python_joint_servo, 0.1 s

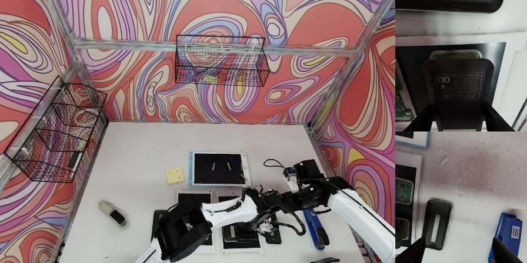R joints 10 70 51 -57 0 0, 237 -265 116, 23 4 -97, 17 -99 0, 80. L joints -67 126 99 -62 -1 25, 168 -82 40, 0 0 -100, -100 1 0, 58. Camera -87 114 894, 66 -4 -75, -3 -100 3
right.servo_j([0.181, 1.230, 0.889, -0.989, 0.005, -0.001])
right.gripper.move(0.080)
left.servo_j([-1.173, 2.199, 1.727, -1.088, -0.009, 0.428])
left.gripper.move(0.058)

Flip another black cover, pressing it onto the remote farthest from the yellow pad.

left.servo_j([-1.172, 2.203, 1.702, -1.041, -0.009, 0.404])
left.gripper.move(0.018)
